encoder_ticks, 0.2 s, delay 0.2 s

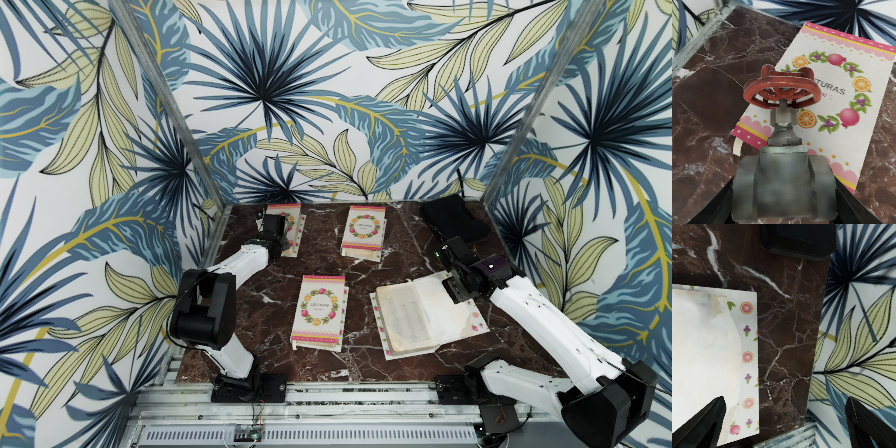R joints 26 62 58 -71 38 3, 227 -312 194, 43 -47 -77, 17 -79 58, 90. L joints -10 93 57 -12 -22 -27, 427 295 110, 65 26 -71, 41 -91 4, 58. Camera -140 45 879, 64 3 -77, 1 -100 -3
2343,2753,2706,1238,2480,2080,90,1934,3110,2702,1906,1794,1740,58

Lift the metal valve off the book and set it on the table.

2343,2753,2706,1238,2480,2080,90,1887,2993,2617,1856,1642,1592,18
